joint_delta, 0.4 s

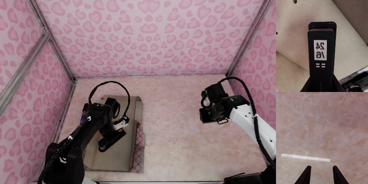R joints 12 81 70 -60 3 6, 307 -247 165, 33 2 -94, 9 -100 1, 35. L joints -17 88 67 -72 -1 34, 245 232 110, -5 3 -100, -77 -64 2, 25. Camera -100 65 897, 63 2 -78, -3 -100 -5

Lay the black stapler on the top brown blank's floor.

R500500500500500500501 L502513426603509505494
